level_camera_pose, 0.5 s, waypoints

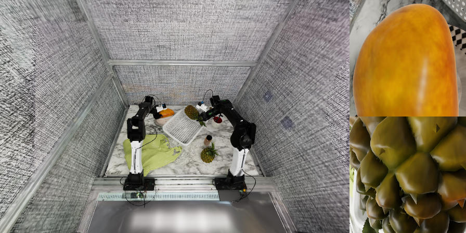R 194 696 552, -70 71 5, 56 50 66, 22. L -117 794 691, 56 75 35, 32 19 -93, 67. Camera 882, 1 77 64, 100 -1 0
R549674388430571505556550566022 L471699423556575535532519407067

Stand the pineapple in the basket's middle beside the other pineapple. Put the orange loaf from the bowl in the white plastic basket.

R553668382420559509556568547000 L484676414550571549548524416027
